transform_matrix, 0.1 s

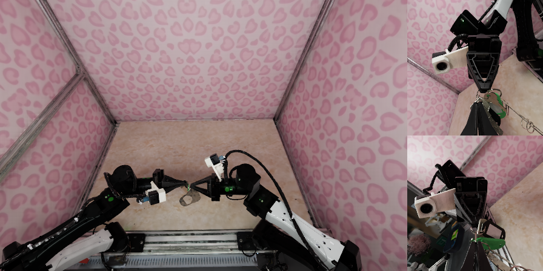R 129 -29 305, 5 100 -6, 69 -8 -72, 1. L 138 20 310, 8 -100 -3, -71 -4 -70, 2. Camera -118 -65 885, 64 0 -77, -1 -100 -1
right matrix: 0.719 0.693 0.051 0.129 0.002 -0.076 0.997 -0.029 0.695 -0.717 -0.056 0.305; gripper: 0.001
left matrix: -0.701 -0.709 0.076 0.138 -0.072 -0.036 -0.997 0.020 0.710 -0.704 -0.026 0.310; gripper: 0.002

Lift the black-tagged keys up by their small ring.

right matrix: 0.721 0.692 0.019 0.115 0.068 -0.098 0.993 -0.030 0.689 -0.715 -0.118 0.324; gripper: 0.000
left matrix: -0.699 -0.713 0.046 0.125 0.039 -0.102 -0.994 0.020 0.714 -0.693 0.099 0.326; gripper: 0.000
